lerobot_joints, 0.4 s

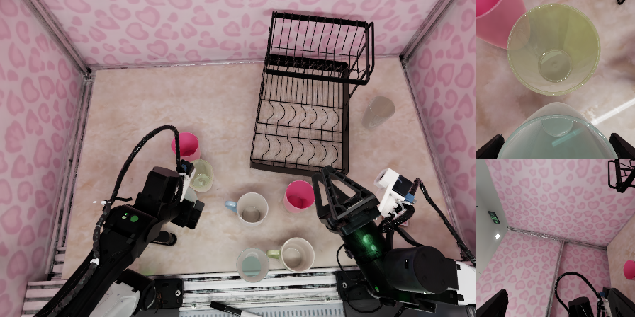R joints 77 38 35 17 48 70, 181 -97 383, 88 46 15, 21 -8 -98, 90. L joints -25 60 36 -37 1 2, 228 193 97, 41 -21 -89, -45 -89 0, 90. Camera 27 52 860, 38 -1 -93, -4 -100 -1
{"right_j1.pos": 76.5, "right_j2.pos": 38.4, "right_j3.pos": 35.0, "right_j4.pos": 17.1, "right_j5.pos": 48.4, "right_j6.pos": 70.3, "right_grip.pos": 100, "left_j1.pos": -24.7, "left_j2.pos": 60.2, "left_j3.pos": 35.6, "left_j4.pos": -37.2, "left_j5.pos": 0.9, "left_j6.pos": 1.8, "left_grip.pos": 100}

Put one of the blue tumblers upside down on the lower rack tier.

{"right_j1.pos": 76.5, "right_j2.pos": 38.5, "right_j3.pos": 35.0, "right_j4.pos": 17.1, "right_j5.pos": 48.4, "right_j6.pos": 70.3, "right_grip.pos": 100, "left_j1.pos": -24.9, "left_j2.pos": 60.9, "left_j3.pos": 34.0, "left_j4.pos": -35.6, "left_j5.pos": 0.5, "left_j6.pos": 1.8, "left_grip.pos": 100}
